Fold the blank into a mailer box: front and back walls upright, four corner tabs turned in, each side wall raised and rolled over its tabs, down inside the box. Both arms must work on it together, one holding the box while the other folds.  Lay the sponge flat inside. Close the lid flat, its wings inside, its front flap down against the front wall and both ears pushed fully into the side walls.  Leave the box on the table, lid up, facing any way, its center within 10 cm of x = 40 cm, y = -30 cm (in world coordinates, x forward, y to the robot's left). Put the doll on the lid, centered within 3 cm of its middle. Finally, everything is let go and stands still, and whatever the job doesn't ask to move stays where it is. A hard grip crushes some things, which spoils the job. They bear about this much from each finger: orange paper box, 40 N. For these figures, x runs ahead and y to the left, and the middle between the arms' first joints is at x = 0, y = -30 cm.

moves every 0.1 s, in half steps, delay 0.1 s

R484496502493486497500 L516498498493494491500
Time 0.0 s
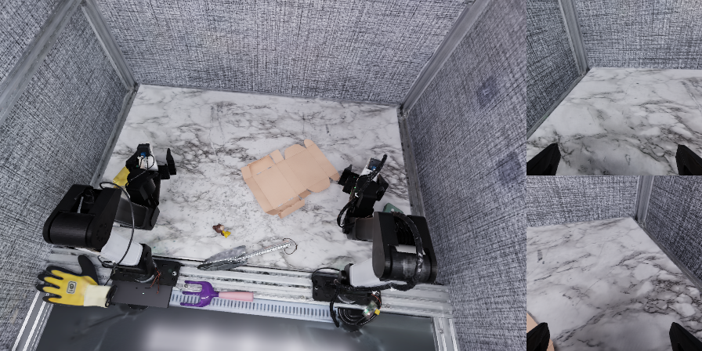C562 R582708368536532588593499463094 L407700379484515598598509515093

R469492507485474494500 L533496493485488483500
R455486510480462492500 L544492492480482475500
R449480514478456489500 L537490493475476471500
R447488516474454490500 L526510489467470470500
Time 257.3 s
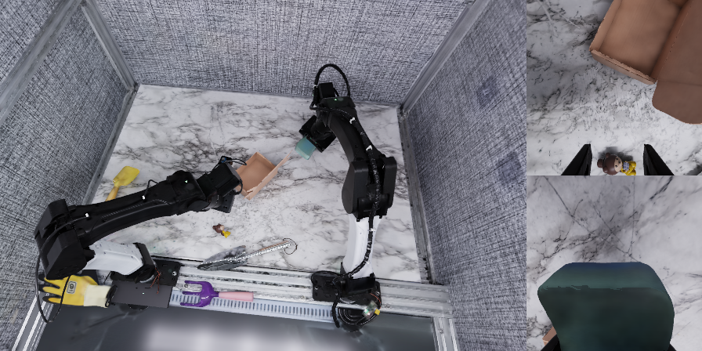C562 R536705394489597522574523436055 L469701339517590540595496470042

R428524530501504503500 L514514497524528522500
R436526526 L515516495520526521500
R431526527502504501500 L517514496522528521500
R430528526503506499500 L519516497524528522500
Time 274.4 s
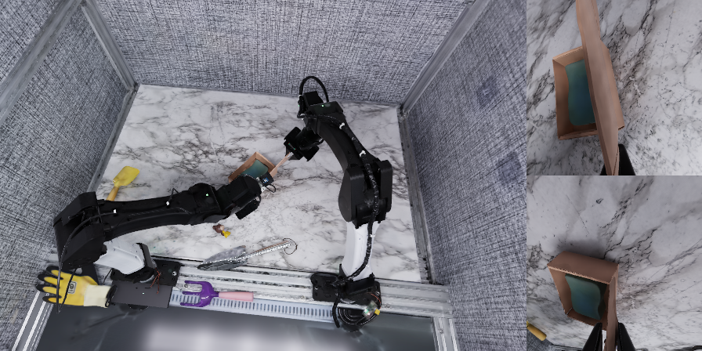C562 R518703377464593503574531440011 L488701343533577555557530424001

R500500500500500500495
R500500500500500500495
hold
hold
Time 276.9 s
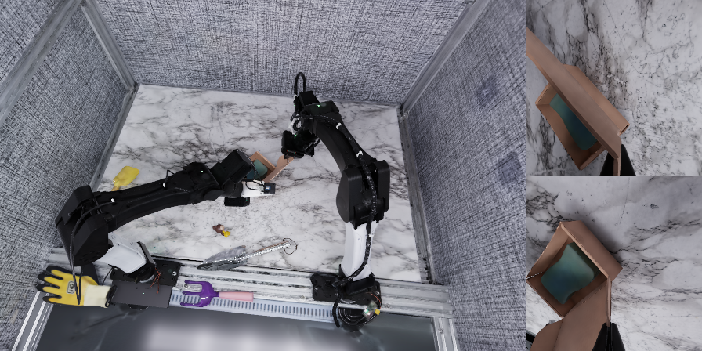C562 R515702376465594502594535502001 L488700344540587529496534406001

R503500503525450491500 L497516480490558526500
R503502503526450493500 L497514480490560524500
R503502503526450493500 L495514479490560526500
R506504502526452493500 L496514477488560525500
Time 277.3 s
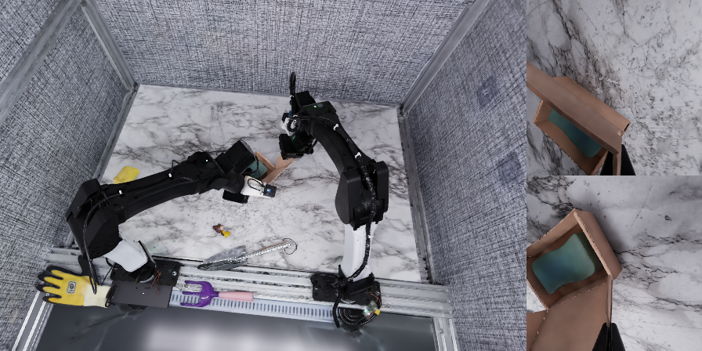C562 R514701375467595503592531523001 L489700344538590521477531408001

R506504502525450491500 L497516475486562525500
R506504500523450490500 L495516474485562522500
R507504498522450487500 L493516474484564519500
R507506498522450487500 L491516473482564519500
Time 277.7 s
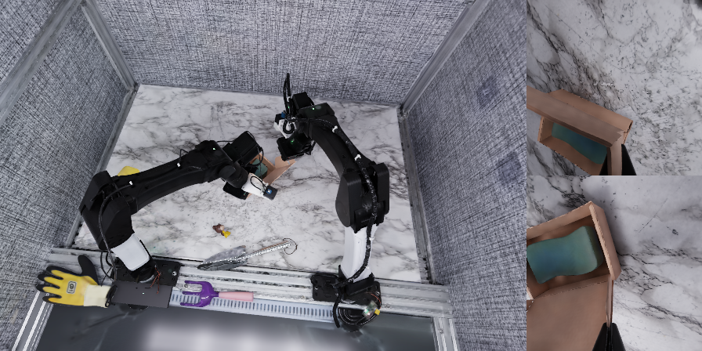C562 R513701374470595506585524546001 L490700345534594509454525415002

R506506500520448487500 L491516475482564519507
R508506501520448487500 L491514475480564518500
R508506501520448487500 L488516471480564518500
R506506500518450486500 L486518471477560519507
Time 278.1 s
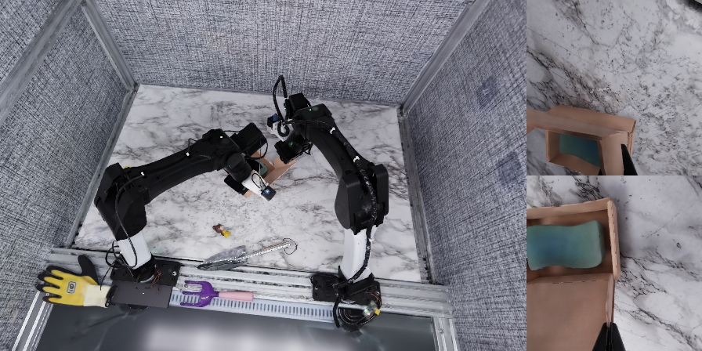C562 R512701373472596507576518562001 L491699346531595500437521425003

R506506500518450486500 L485518473477558519500
R507506498516456487500 L486518475477552519500
R507506498515460489500 L485520479480546518500
R507506498510470491500 L486520482483536515507
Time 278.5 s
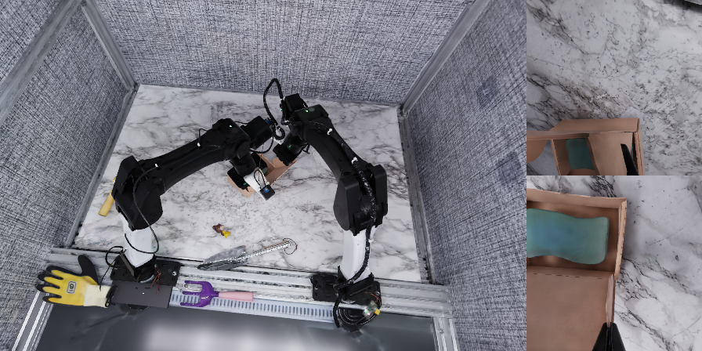C562 R512701373476597509561508579001 L492699347526596489421514440005

R508506497507478494500 L489520485487528512500
R508506497506484496500 L490520487489522511500
R508506497503488497500 L490520487489518511500
R508506497503490497500 L488520487490516509500
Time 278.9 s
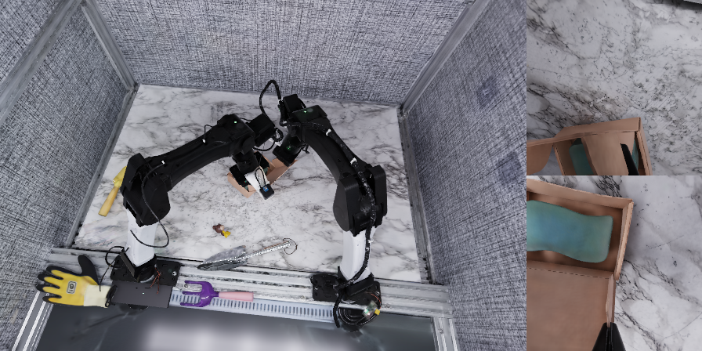C562 R511701373477597510555504583001 L493699347523596485417512446005

R508506497503492497500 L488520487490514509500
R507506498503492497500 L488520487490514509500
R508506497503492499500 L488520487490514509500
R507506498503492499500 L489520485490512509500
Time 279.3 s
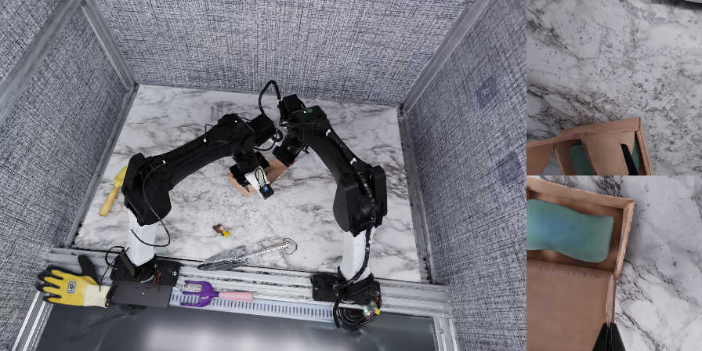C562 R511701373478597510555504584001 L493699347523596484416512447005

R510506497503494499500 L488520487492510510500
R510506497501494498500 L488518487493508508500
R509506499501494498500 L487514489493504508500
R511506500501494498500 L487514489494502509500
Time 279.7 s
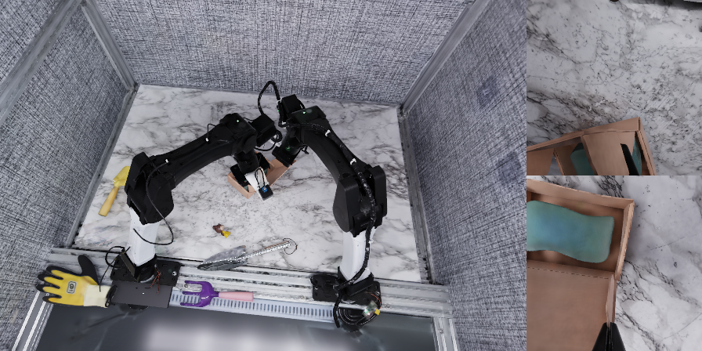C562 R511701372478597510554503584001 L493699347522596482414511451005

R511506500501494498500 L487514489494502509500
R511506500503494499500 L488512491494500509500
R511506500503494499500 L488512491494500509500
R513506501501494498500 L488512491494498509500
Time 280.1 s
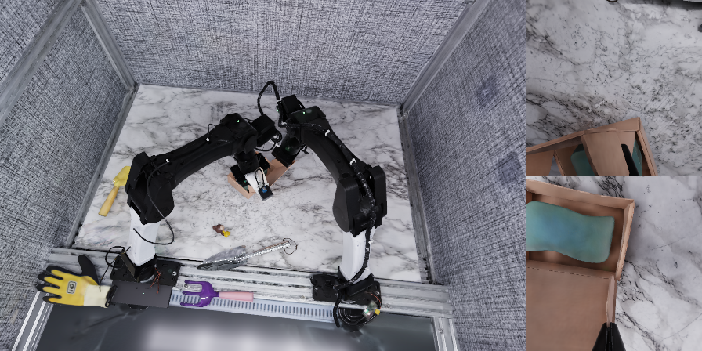C562 R511701372478597510554503584001 L493700347522596482413511452005

R513506501 L488510491494498509500
R513506501 L488510491494498509500
R508498497502498501500 L501500492496494500500
R503488493501500503500 L516492493496492494500
R504488491502500501540 L512492492495490496539
R506490491500500500540 L508492490494490498539
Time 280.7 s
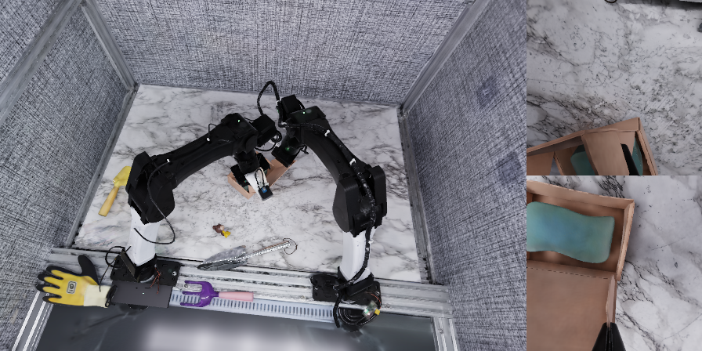C562 R511701372478597510554503584008 L493700346521596481413510452013

R511486489499504497529 L508488486490484498523
R517482485498508495505 L510482485486476497500
R518478486498510495500 L512478485484470496500
R517472489498512495500 L515474489483468493500
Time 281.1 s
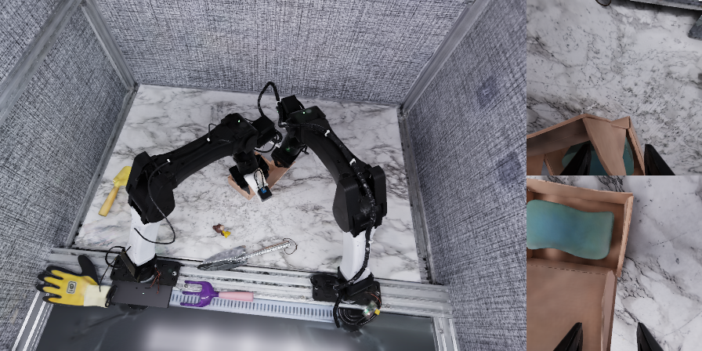C562 R512701371480598509555503583042 L492700345519596478414506450043

R516466491500512496500 L516470491484468492500
R513464494501512496500 L517468494485468490500
R514468491500512496500 L519466497485466490500
R515468489500512496500 L519464495487466490500
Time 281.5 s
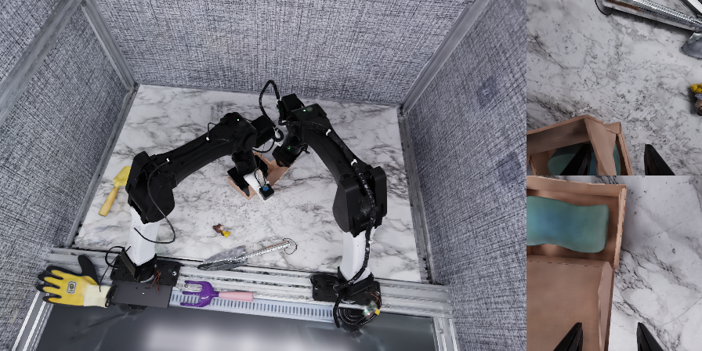C562 R513699371483598509559503581042 L491699343520594473419500441043

R516468491500512496500 L519460495487466490500
R516468491500514496500 L519460495487466490500
R512466496501512496500 L518458498489470489500
R507466498503510499500 L516458502492472488500
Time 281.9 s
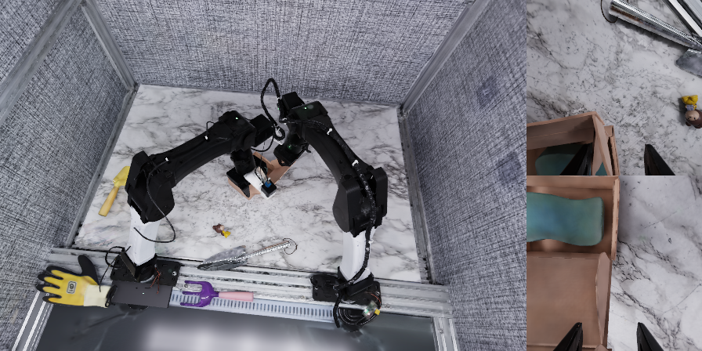C562 R515697370487599509563502578042 L491698342521593470426495433043

R507474498503506499500 L518462503494478487500
R506482496 L518464503498482488500
R506488496 L521464502499486487500
R503488497 L520466504501488487500
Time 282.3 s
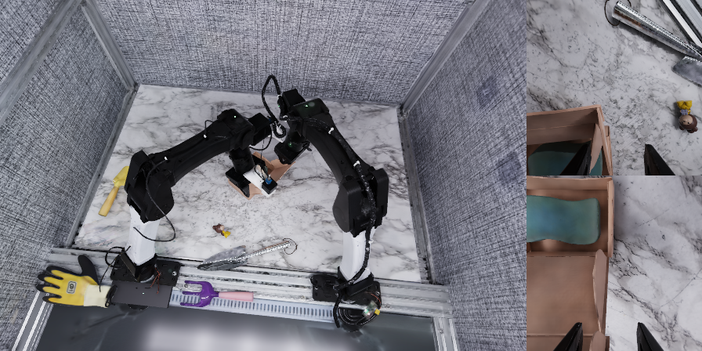C562 R516695371488599510565501576042 L490697342523592468430493429043

R503488499 L522466504501488487500
R503488499 L520466504501488487500
R503488499 L518470503503490488500
R503490499 L512478503502492490500
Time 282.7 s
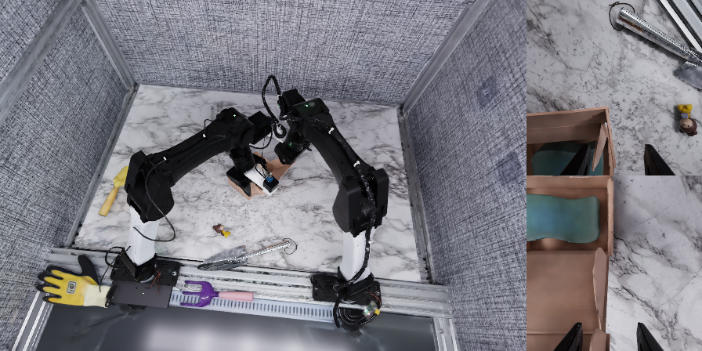C562 R516695370488599509565501576042 L491695342525591468431493427043

R501490498 L509482504503496493500
R501492498 L507488505504498495500
R500492500 L503494503
R500492500 L503498503
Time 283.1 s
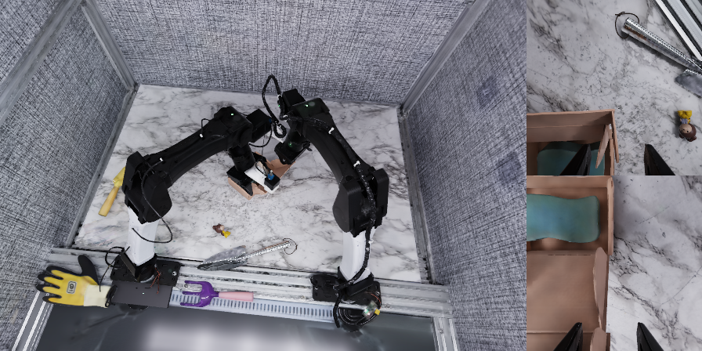C562 R516694370488599509566501575042 L493693342529591469434495425043

R500492500 L501500503
R500494500
hold
hold
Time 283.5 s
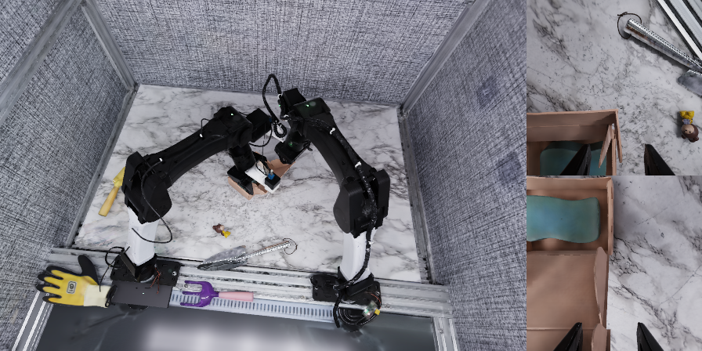C562 R516693370488599510566500575042 L493693342529591469434496425043

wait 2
R500500500501500503500 L496508505501504503500
R497500501504500506500 L493518508500508504500
R499502497504500506495 L492524510500510506500
R498506493502500505495 L490534513499510508500
R498510495502500507495 L488544515497510514495
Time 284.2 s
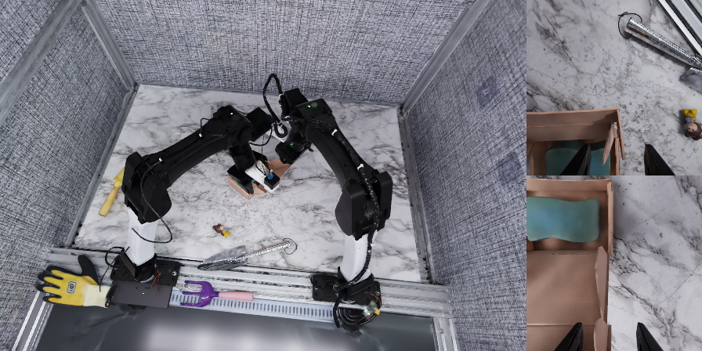C562 R516692370487599512566500575042 L493692343530591470432498427043

R497512497500500506495 L488554515493508517495
R500512496500500506495 L486558514493508519495
R499510497502502507495 L485558511493508519500
R502510494500502506495 L483554511493508517495
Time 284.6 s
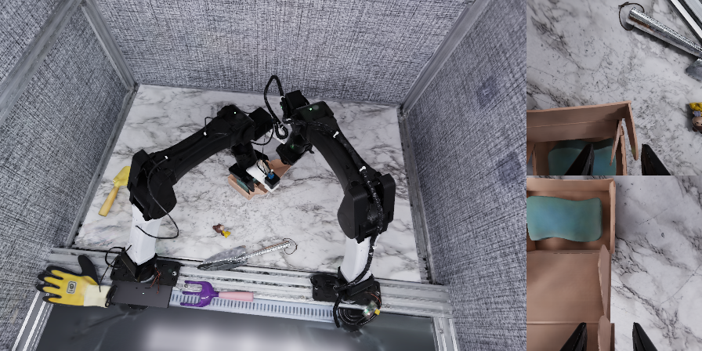C562 R516693369486598512566500576036 L493695345528591470429498429039

R502510494500502506495 L485554511492508516500
R501510496500500506495 L486546508492504514500
R501512496499500504495 L488538504491502512500
R502512501499500504495 L490532498491502512495
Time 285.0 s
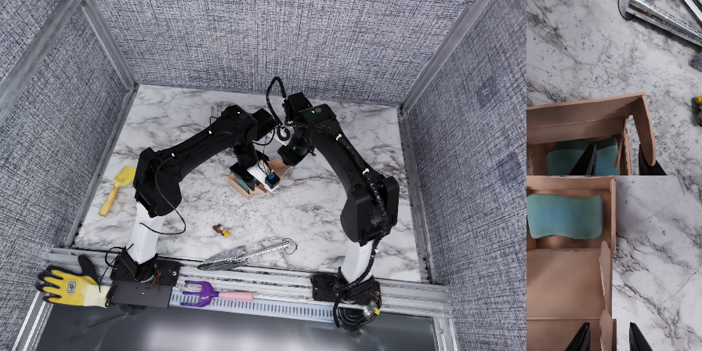C562 R517693367484598513566500575030 L493699347524592469428496431034

R501510503499500504495 L490532498491502512495
R503510503497500503495 L492532499491502512495
R505512504497500503495 L492534499491502512495
R503512503497500503495 L491534496491502512495
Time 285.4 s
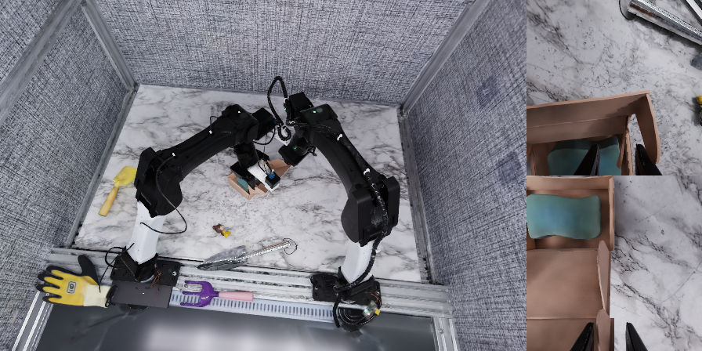C562 R518693368484598514567500575025 L493698348524592470428496431029

R501512503497498503495 L487534495494500510495
R499512502497498503495 L486534492491500512495
R497512501497498501495 L485534490491500512495
R497512501497498501495 L485530490492502510495
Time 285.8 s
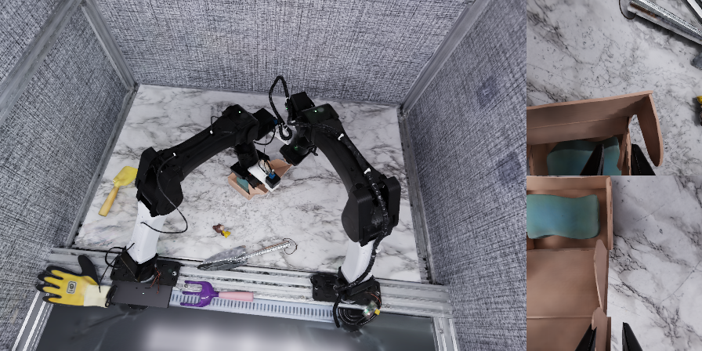C562 R518693368484598514567501574019 L493699348524592469427496431022

R497512501497498501495 L484530492492502510495
R497512501497498501495 L486528492494500510495
R497512501497498501495 L488526493494500510495
R499512502497498501495 L488526493494500510512
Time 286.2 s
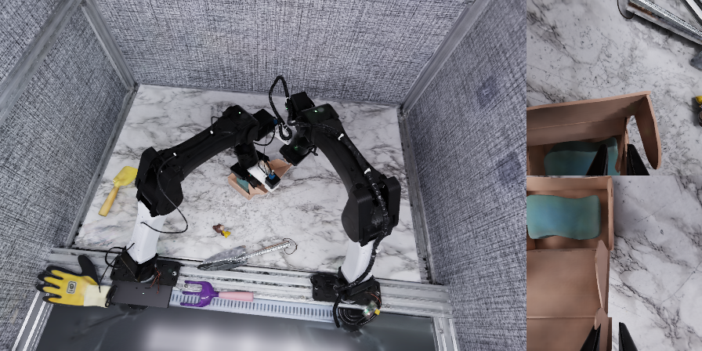C562 R518693368483598513567501574014 L493699347523592469427495431016

R500512500498498499495 L489526496494500510514
R500512500498500499495 L493520491494496509509
R501510498498500499495 L498510488496494505500
R500508500498500499495 L501502486499492504500
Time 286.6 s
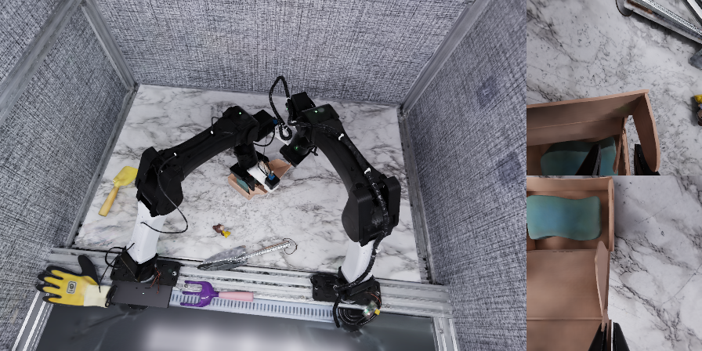C562 R518693368483598513566502575003 L492701347522592468428493431027

R500504500 L508490486502492501500
R500504500 L511478487505490498500
L514468486506492496500
L516462487507492494500
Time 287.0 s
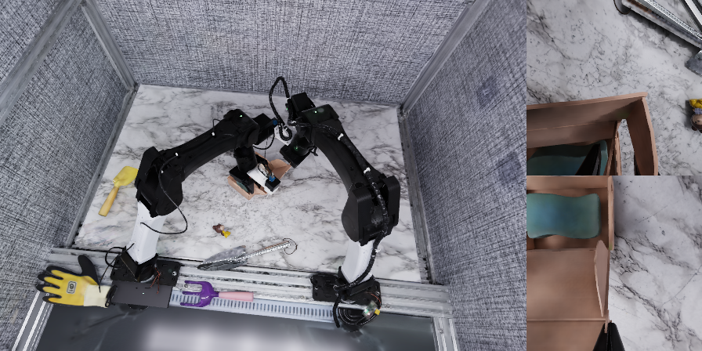C562 R518694368483598513566502575000 L492702346520592467431490429027

R500502500500500500507 L516462487507492492500
L514466486507492492500
L514468486507492494500
L513470488507494494500
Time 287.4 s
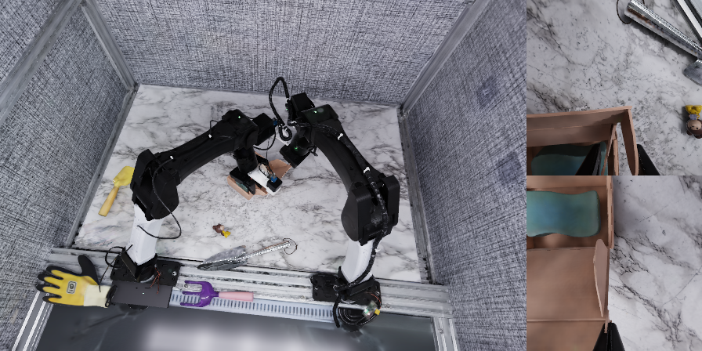C562 R518694368483598513566502575000 L493699344523593470433492426027

L514472491507494494500
L513472490507496494500
L511472489507496494500
L508476490507498494500
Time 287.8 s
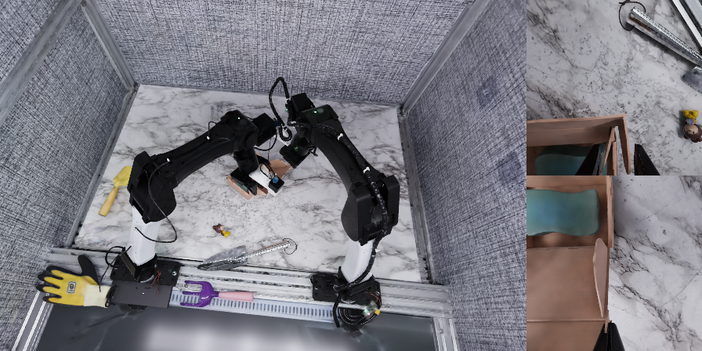C562 R518694368483598512566502575000 L494697342524593471435494424027

L507482494504500495500
L505484498
L507486498
L507486498504500495495
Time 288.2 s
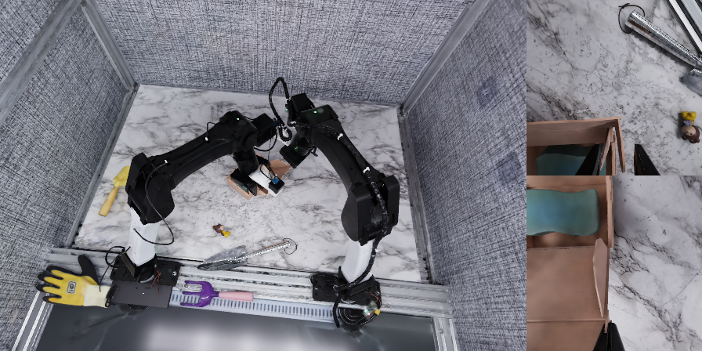C562 R518694368483598512566502575000 L494696341525593472435494424027

L507486498504500495495
L505486498503500497495
L504490500503500497495
L502496501501500498495
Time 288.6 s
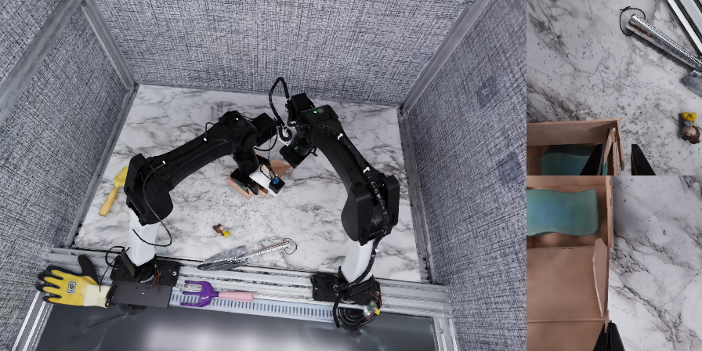C562 R518694368483598512566502575000 L495694341526593473435496424023

L501498503500500500495
L501500503500500500495
L501500503500500500495
L501500503500500500495
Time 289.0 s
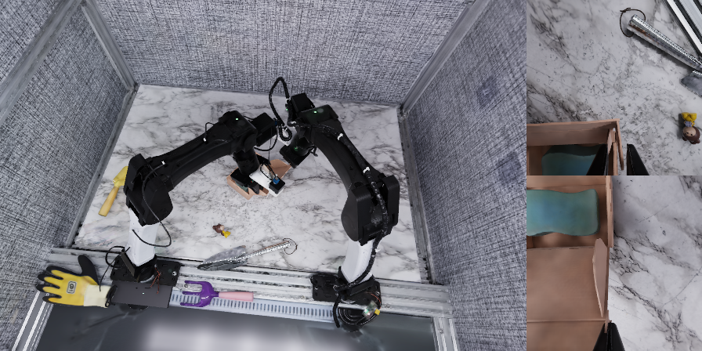C562 R518694368483598513566502575000 L495694341526593473435497424015

L501500503500500500495
L500500500500500500495
L500502500500500500495
hold
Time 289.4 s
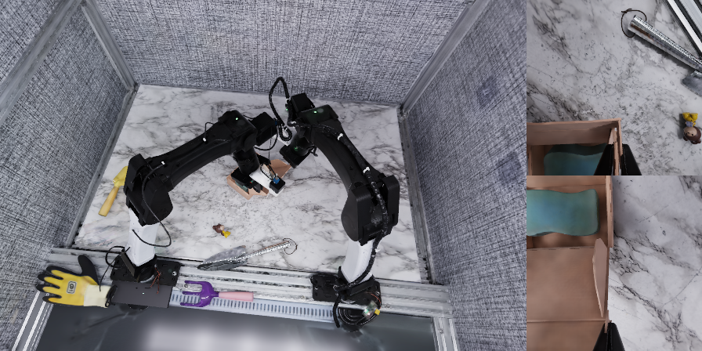C562 R518694368483598513566502575000 L495693341527593474435497424006

hold
hold
hold
hold
L498502499499500502496
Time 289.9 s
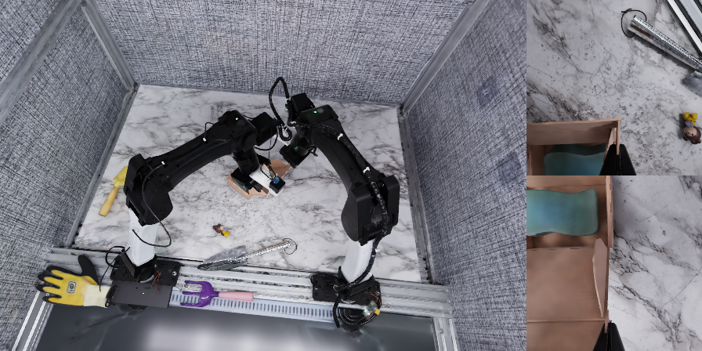C562 R518694368483598513566502575000 L495693341527593474435497424002

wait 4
L498502499500500500507
hold
hold
hold
R501498498500500500522 L498502499500500500522
R501498498500500500522 L498502499500500500522
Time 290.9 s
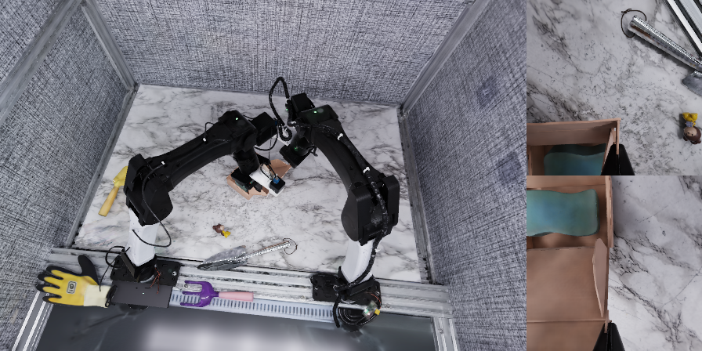C562 R518694368483598513566502575004 L495694341527593474435497424004

R501498498498500499514 L500502500500500500513
hold
hold
hold
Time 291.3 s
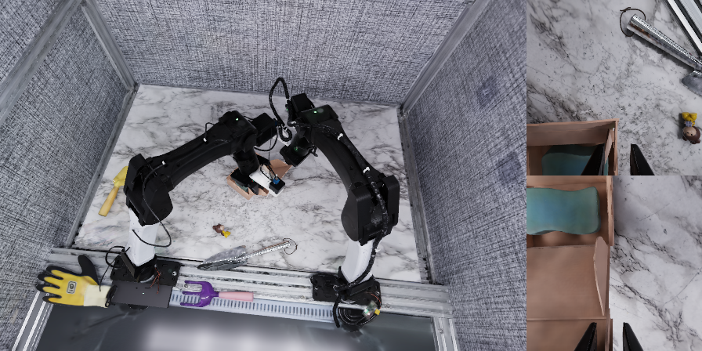C562 R518695368483598512566502575020 L495694341526593473435497424021

R499498504
R498498506
R498498506
R499498504
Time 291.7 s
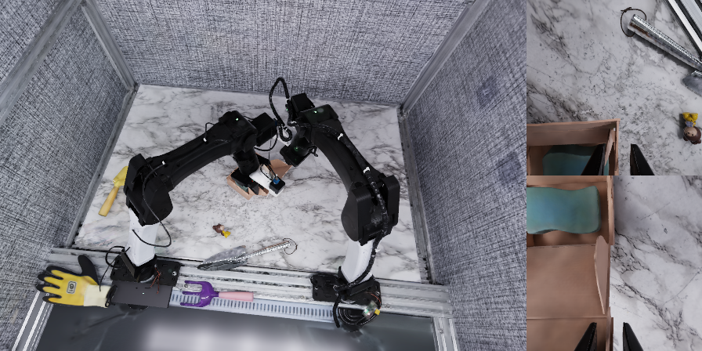C562 R518694368483598512566502575020 L495694341526593474435497424021

hold
R500504500
R500504500
R500504500
R500504500
R500504500
R500504500
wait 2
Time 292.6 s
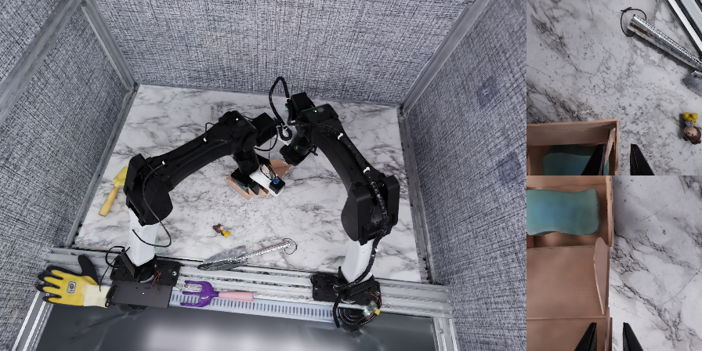C562 R518694368483598512566502575020 L495694341526593474435497424021

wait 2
R495500507507496505500 L497504501502500507506
R490500513512492509500 L496508505504500512506
R492502510513490510500 L501510509506500513509
R497500503512492509500 L507514509504502512505
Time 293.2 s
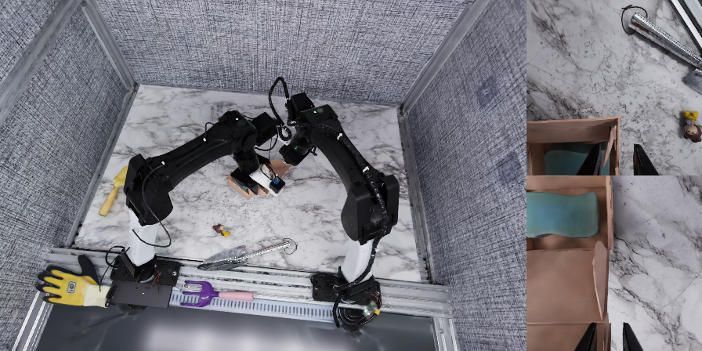C562 R517695369482597513565502576020 L495693342526594476435498424028

R503492499510496508496 L506528511500504511500
R503482497509498506500 L502540512496504509500
R503476497509498506495 L493546512496504509500
R501478496507498503495 L491546512497504507500
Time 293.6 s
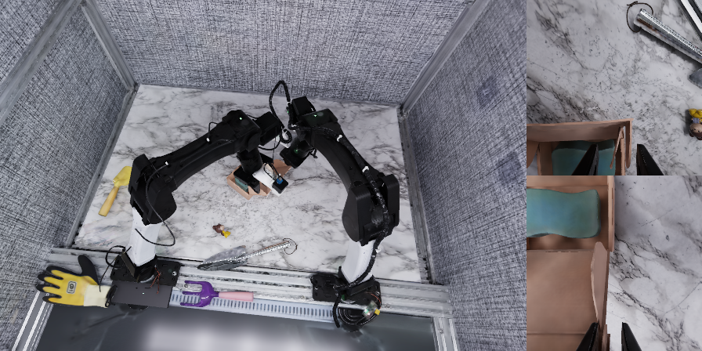C562 R518697369480597513564502577018 L496694343524594477434499425031

R501480496507498505495 L489550511497504507500
R501482496507498505495 L486552514495504507500
R501482496507498505495 L485552518495504507500
R501482496507498503495 L486550520495504507500
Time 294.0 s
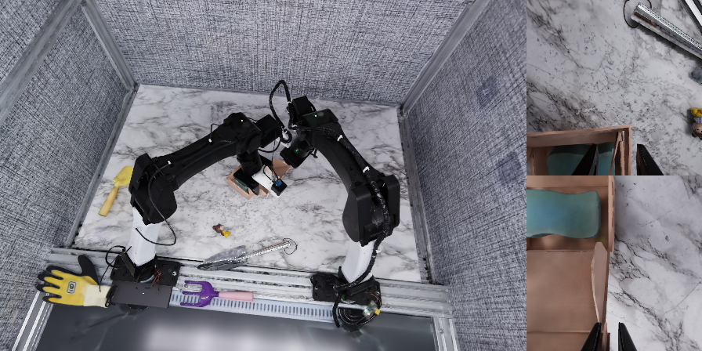C562 R518697369480597514564502577013 L496697343523594476433498426031

R501482498506500502500 L488548515495502507500
R500488500 L487546510495502507500
L486544509495502507500
L485542511495502507500
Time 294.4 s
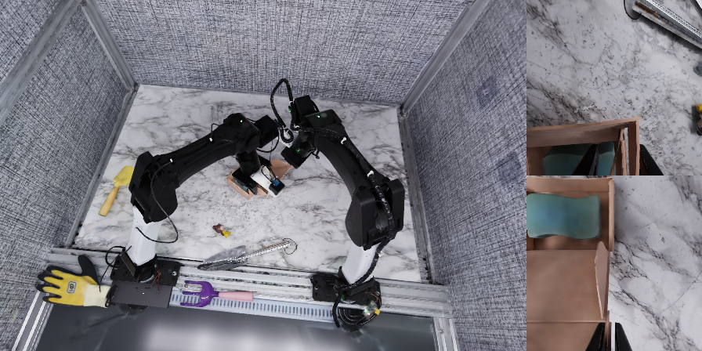C562 R518695368479596516563501577008 L494700344522594476432497427031

L489538511495502507500
R500502500500500500495 L489534506495500507500
R500502500500500500495 L490532505494500509500
L490532503494500509500
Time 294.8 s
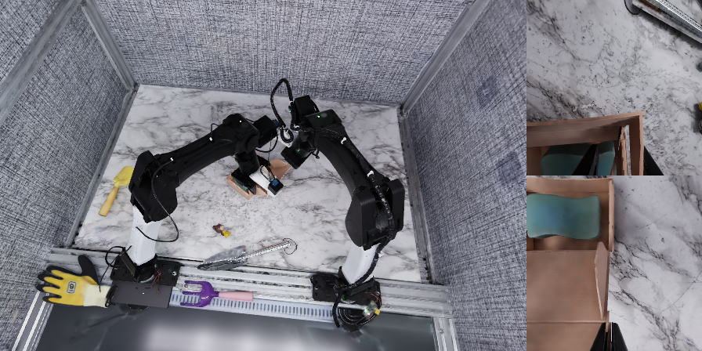C562 R518695368479596517563501577002 L494701345522594476432497427031

L491530505495500507500
L490530503495500507495
L490530503495500507495
L488528502494500509495
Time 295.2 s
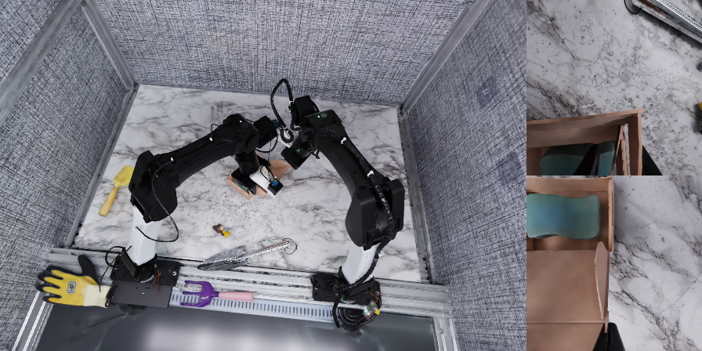C562 R518695368479596516563501577001 L493702345522594475432496427028

L490524503495500507495
L491518501498500506495
L494510500499500504495
L494508500499500502495
